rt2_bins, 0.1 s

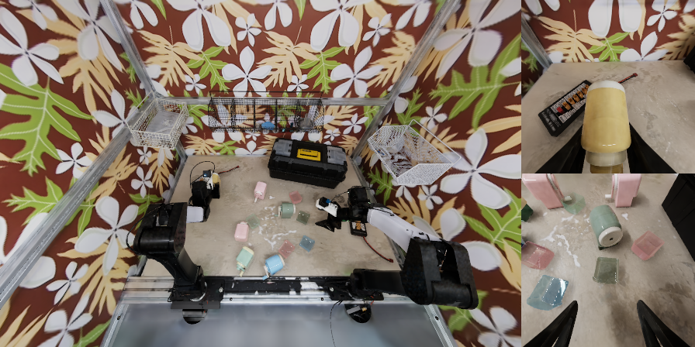R 272 -211 83, 25 65 -71, 93 -37 -1, 77. L 455 311 82, 91 -2 -42, -2 -100 -1, 47. Camera -44 63 795, 63 0 -78, 0 -100 0

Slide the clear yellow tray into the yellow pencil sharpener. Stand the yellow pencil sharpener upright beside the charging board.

0 128 128 128 128 128 128 45 128 128 126 128 131 128 254
